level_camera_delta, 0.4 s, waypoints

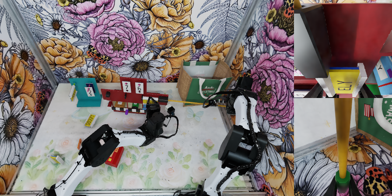R 447 710 547, 28 85 45, 11 -49 86, 17. L 24 728 592, -16 1 99, -1 100 -1, 54. Camera 885, 1 76 65, 100 -1 0

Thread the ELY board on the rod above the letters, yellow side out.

R475495503502498502486 L500501500500500500490
